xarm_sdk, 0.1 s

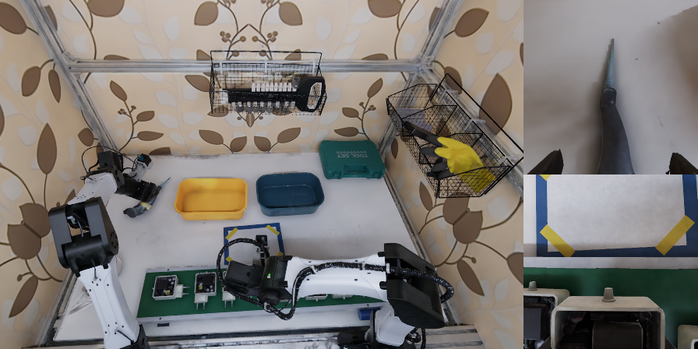R 177 1 91, 47 7 -88, -3 -99 -10, 59. L 535 376 73, 50 -25 -83, -45 -89 -1, 75. Camera -107 30 867, 65 -7 -76, -9 -100 2
right.set_servo_cartesian([177.0, 1.3, 90.9, -173.6, -27.8, -4.8])
right.set_gripper_position(527)
left.set_servo_cartesian([534.5, 376.3, 72.6, -179.5, -34.3, -27.3])
left.set_gripper_position(674)

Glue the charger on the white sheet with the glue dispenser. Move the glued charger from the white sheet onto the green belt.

right.set_servo_cartesian([177.8, -2.5, 90.8, -174.9, -28.0, -4.5])
right.set_gripper_position(164)
left.set_servo_cartesian([533.6, 372.7, 86.9, -180.7, -36.8, -28.1])
left.set_gripper_position(673)
